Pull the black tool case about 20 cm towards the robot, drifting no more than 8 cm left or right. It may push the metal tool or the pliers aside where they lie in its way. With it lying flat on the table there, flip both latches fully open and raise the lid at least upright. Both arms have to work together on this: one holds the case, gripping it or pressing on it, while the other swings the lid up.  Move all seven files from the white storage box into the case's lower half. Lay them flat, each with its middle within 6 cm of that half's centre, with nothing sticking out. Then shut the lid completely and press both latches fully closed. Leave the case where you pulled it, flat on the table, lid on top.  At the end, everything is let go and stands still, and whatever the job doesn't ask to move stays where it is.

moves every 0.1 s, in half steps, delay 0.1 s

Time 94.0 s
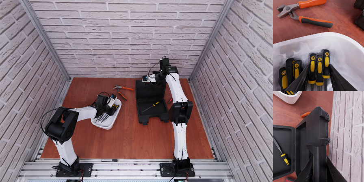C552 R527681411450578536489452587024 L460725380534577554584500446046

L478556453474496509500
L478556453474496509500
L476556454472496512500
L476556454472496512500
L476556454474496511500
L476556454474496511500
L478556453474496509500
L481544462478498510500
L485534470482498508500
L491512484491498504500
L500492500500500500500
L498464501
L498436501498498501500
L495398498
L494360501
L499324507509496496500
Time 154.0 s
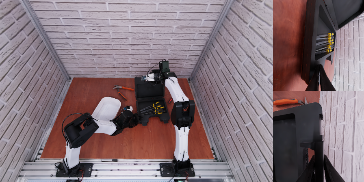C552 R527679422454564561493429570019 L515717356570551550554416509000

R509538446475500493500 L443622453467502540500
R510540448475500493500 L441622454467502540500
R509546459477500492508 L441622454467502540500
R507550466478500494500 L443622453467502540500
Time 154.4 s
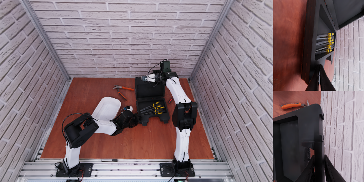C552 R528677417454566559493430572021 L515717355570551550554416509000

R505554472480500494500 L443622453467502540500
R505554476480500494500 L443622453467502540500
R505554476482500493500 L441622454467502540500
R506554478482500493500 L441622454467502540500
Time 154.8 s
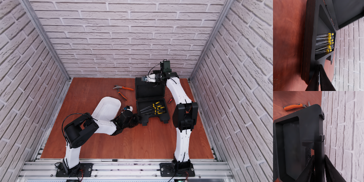C552 R528677416454567559493431572022 L515717355570551550554416509000

R505550481482500495500 L443622453467502540500
R504538483487500495508 L443620453469502540500
R502526490491498495500 L444616452469502540500
R501526493492498497500 L444616452469502540500
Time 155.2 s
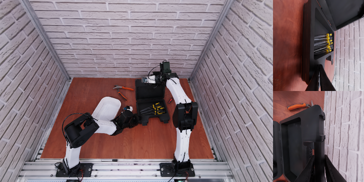C552 R529680415455569556493435575023 L515718356570551550554417510000

R501524493492498497500 L443616453469502540500
R503524481491498495500 L443616453469502540500
R503524472489498496500 L443618453469502540500
R505524461489498496500 L443618453469502540500
R507524456488500497500 L443616453469502540500
R507526451486500497500 L443616453469502540500
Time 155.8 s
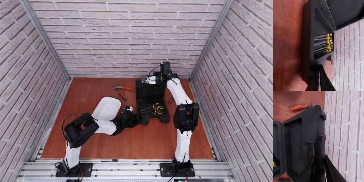C552 R529679412455570556492435575023 L515718356570551550554416510000

R507530451485500496500 L443616453469502540500
R506532449483500496508 L443616453469502540500
R507534447483500496500 L443618453469502540500
R507534445483500496500 L443616453469502540500
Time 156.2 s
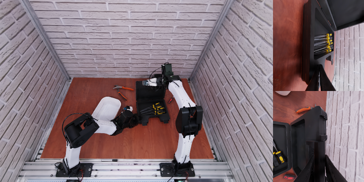C552 R530677405455570555492435576024 L515718356570551550554416510000

R507536445483500496500 L443618453469502540500
R507540445483500496500 L443616453469502540500
R507540445483500496500 L443618453469502540500
R507542445483500496500 L443616453469502540500
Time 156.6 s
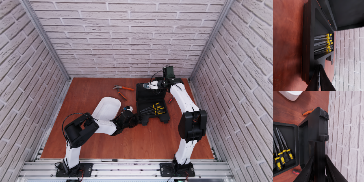C552 R531676397454572553492437578025 L515718356570551550554416510000

R507544445485500496500 L443616453469502540500
R507548447487500495500 L443616453469502540500
R507550447487500495500 L443616453469502540500
R506550454489500496500 L443618453469502540500
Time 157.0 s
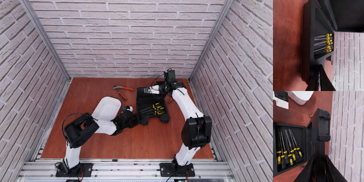C552 R532677387454574550491441580024 L515718356570551550554416510000

R506550458491502495500 L443616453469502540500
R505548467496502495500 L443616453469502540500
R504542479 L443616453469502540500
R504534500 L443616453469502540500
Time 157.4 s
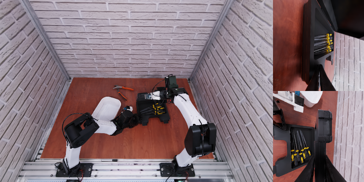C552 R532681377454576546491445583022 L515718356570551550554416510000

R503524518505502496500 L443618453469502540500
R503520527505502496500 L443616453469502540500
R504520529507500495500 L443616453469502540500
R504520529507500495500 L443618453469502540500
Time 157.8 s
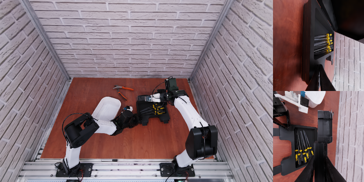C552 R533682374454577545491446584022 L515718356570551550554416510000

R504520529507500495500 L443616453469502540500
R503518527507500495500 L443616453469502540500
R504520524505500496500 L443616453469502540500
R503520518 L443616453469502540500
R505516511 L443618453469502540500
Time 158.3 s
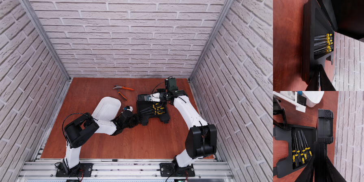C552 R532683377454575547491444582022 L515718356570551550554416510000

R506508504 L443616453469502540500
R504504500 L443616453469502540500
R504502498 L443616453469502540500
R504502498 L443616453469502540500
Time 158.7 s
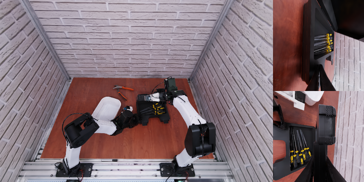C552 R532684378455576547490443582022 L515718356570551550554416510000

R504502498 L443618453469502540500
R503502497 L443618453469502540500
L443616453469502540500
L443618453469502540500
L443616453469502540500
L443616453469502540500
L443616453469502540500
L443616453469502540500
R499500498497500499507 L449604459472502536500
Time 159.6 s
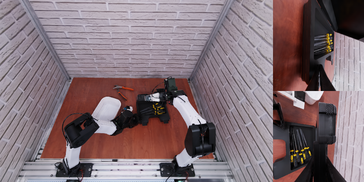C552 R533685378456576547490443582022 L515718356570551550554416509000

L455590463476502530500
L470556476485502520500
R499496503500500500507 L486522488493500509500
R500496504 L491510495496500506500
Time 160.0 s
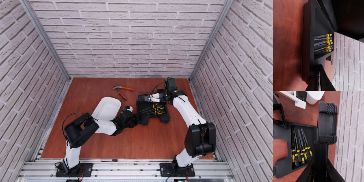C552 R533685377456577546490445583020 L515718355570551550554416509000

R498494505 L497500499499500503500
R498494505 L496484500
R500494504 L496468500
R499502494509502500500 L487454499500508511500
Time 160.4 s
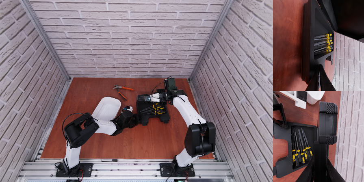C552 R533685377456577546490445583020 L515718355570551550554416509000

R499510483513502501500 L477438497503516518500
R500526465522504501500 L464426492514534533500
R500536454527504501500 L453412492525550542500
R500548450532504504500 L448402490532564549500
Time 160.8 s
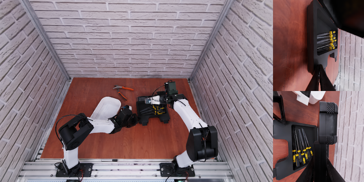C552 R533687374456574551490439579020 L510716354566561544566425505000

R499556452533504505500 L445402484534572553500
R499560461529504507500 L445412483534576557500
R497562468527504506500 L440422482533578560500
R498562475518504505500 L439430494531578563500
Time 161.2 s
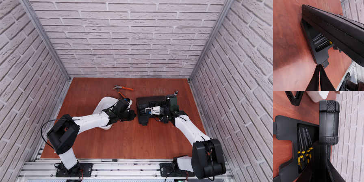C552 R534695366455563564491426567020 L502706354560573534580447473000

R500562476511504504500 L437432505531578563500
R502540484503504503500 L443434525531578561500
R503528488 L444452537530576563500
R502524488494504502500 L449476529520562557500
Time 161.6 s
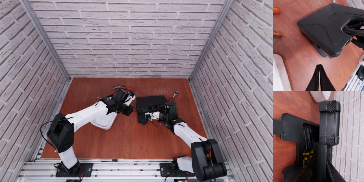C552 R534701364454557568492421560021 L496696359548583527575477438000

R502522488494504502500 L453486516514550548500
R503522488494504501500 L465484500508532529500
R503522488494504501500 L478476499506520515500
R503520488492504501500 L485472500506510504500
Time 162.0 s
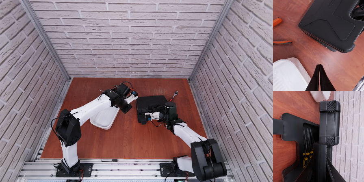C552 R533701364454556569492420560021 L491698362534591523562497422000

R502518488492504501500 L492468506506506499500
R502518490492502501500 L497466508506502498500
R504516489492502501500 L499466507505500496500
R502516490492502501500 L500468509507500495500
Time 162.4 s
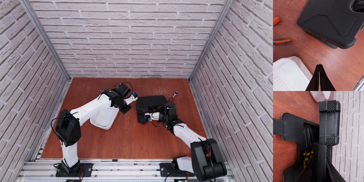C552 R533702364454555570493420559021 L490697362532592522559498420000

R502514490492502501500 L500476504505500496500
R502514490491502500500 L501480502
R503512492493500499500 L502482499
R503510492493500499500 L502482499
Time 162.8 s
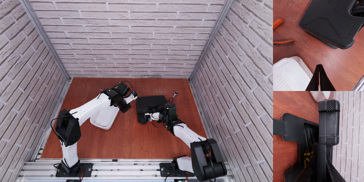C552 R533702363455556570494420560021 L490696363532592522559499420000

R502508495 L502486499
R502508495 L502488499
R500506496 L502492499
R501504497
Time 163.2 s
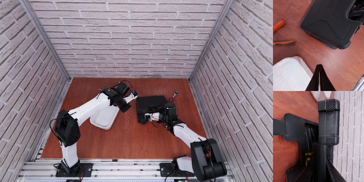C552 R534703363455557569494421561021 L490694363533591524559499420000

hold
hold
hold
hold
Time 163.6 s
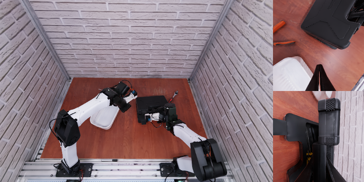C552 R534704363455558568494422562022 L490694363533591524559499420000

hold
R498496501
R498496501502498499514
R498496501503498501507
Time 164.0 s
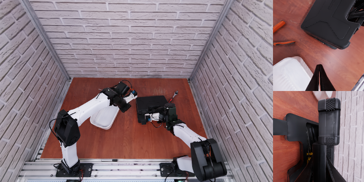C552 R534705362456560567494424564024 L490694363533591524559499419000

R496484511510498502500
R492456527524498505500
R491446534528498505500
R491448534528498505500
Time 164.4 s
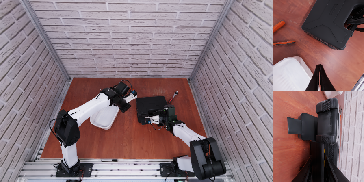C552 R535711358457567560492431571029 L490694363533591524559499419000

R491448534528498505500
R493452529528498505500
R494460520526500504500
R496472511521500504500
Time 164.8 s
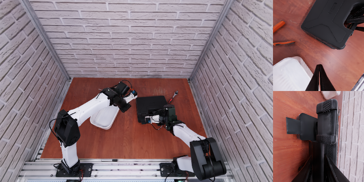C552 R535709359456565563493428569029 L490694363533591524559499419000

R496484502517500504500
R499494498513502501500
R499498494512502502500
R499498498509502500500
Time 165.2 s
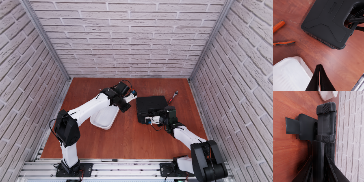C552 R535708358456561566493424565029 L490694363533591524559499419000

R499494503507502501500
R497488508507502501500
R497488508507502501500
R497488508507502501500
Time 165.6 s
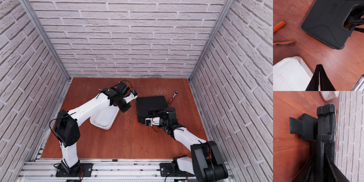C552 R535709357456561566493424565029 L490694363533591524559499419000

R497488508507502501500
R497488508507502501500
R497486508505502502500
R499488507505500502500
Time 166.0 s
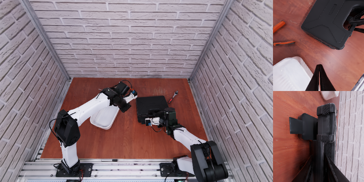C552 R535709357457561567493424565029 L490694363533591524559499419000

R499488507
R499490507
R499492507
R500494504
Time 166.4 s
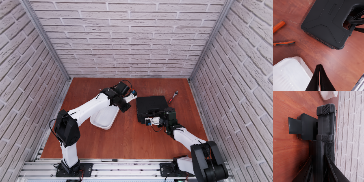C552 R535709357457560568494423564029 L490694363533591524559499419000

R499494503
R499496503
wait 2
R498510501505500502500
R497524503510500502500
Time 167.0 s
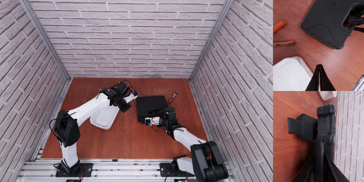C552 R535708358456559568494422563029 L490694363533591524559499419000

R496540502512500502500
R500558500509500500500
R499558498509502500500
R500548500511502500500
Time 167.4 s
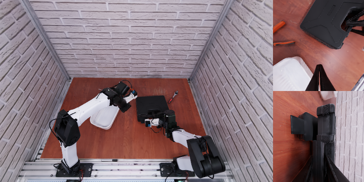C552 R534713358455554571495419558029 L490694363533591524559499419000

R499536503513502501511
R499532503513502501511
R499522503509502500506
R499514498
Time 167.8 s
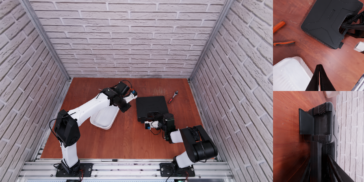C552 R534719359455550574495416554039 L490694363533591524559499419000

R501506497
R502510495
R504512494
R504514494
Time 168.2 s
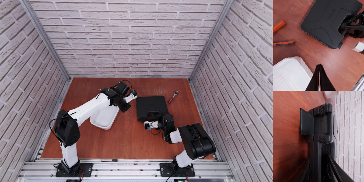C552 R534719359454548575495414552039 L490694363533591524559499419000

R504514494
R504514494495502498500
R504514494495502498500
R504514494495502498500
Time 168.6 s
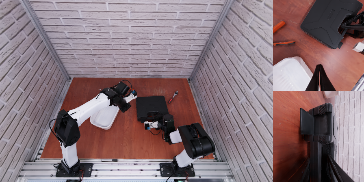C552 R534719359454547576496414551039 L490694363533591524559499419000

R504512494
R502510495
R502510495
R502510495
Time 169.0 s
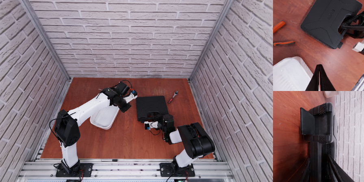C552 R534719359455547576496414551039 L490694363533591524559499419000

R502510495
R502508495
R502508495
R502508495
R502508495
R500508496
R502508495
R500506496
R500506496
R501504497
